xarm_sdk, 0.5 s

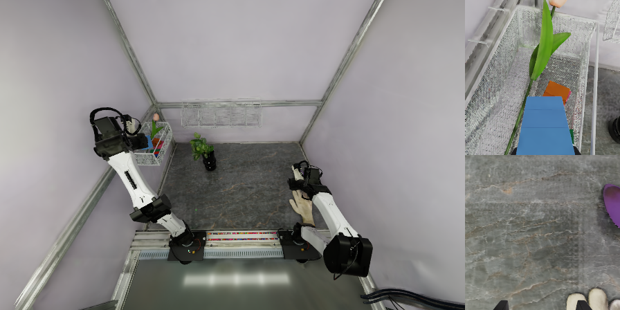R 288 -318 140, 63 6 -78, 9 -100 0, 49. L 363 491 434, 78 16 -61, 22 -98 2, 31. Camera -117 55 900, 63 0 -78, -1 -100 0
right.set_servo_cartesian([287.6, -318.1, 139.5, 180.0, -39.1, 5.1])
right.set_gripper_position(441)
left.set_servo_cartesian([362.6, 491.3, 433.9, 178.2, -52.5, 14.2])
left.set_gripper_position(279)

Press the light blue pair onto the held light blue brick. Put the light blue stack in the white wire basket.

right.set_servo_cartesian([287.6, -317.8, 139.4, 180.1, -39.1, 5.1])
right.set_gripper_position(455)
left.set_servo_cartesian([361.9, 489.1, 400.1, 179.0, -42.5, 13.3])
left.set_gripper_position(155)
